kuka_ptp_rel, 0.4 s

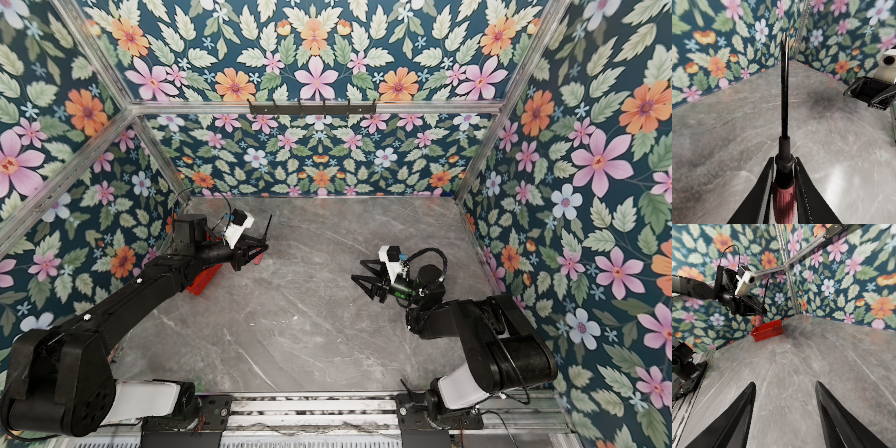R joints 8 92 19 71 -55 14, 305 -125 163, 44 90 -4, 86 -44 -27, 58. L joints -5 82 52 -5 47 16, 368 150 199, 48 -77 -42, -79 -59 17, 20. Camera -51 -56 804, 63 0 -77, -1 -100 0

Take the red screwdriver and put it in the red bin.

R: PTP_REL {A1 -0.73, A2 0.03, A3 0.11, A4 -0.09, A5 -1.01, A6 0.14}
R: GRIP(58.5)
L: PTP_REL {A1 11.89, A2 13.62, A3 21.46, A4 -37.67, A5 -11.57, A6 23.87}
L: GRIP(0.0)
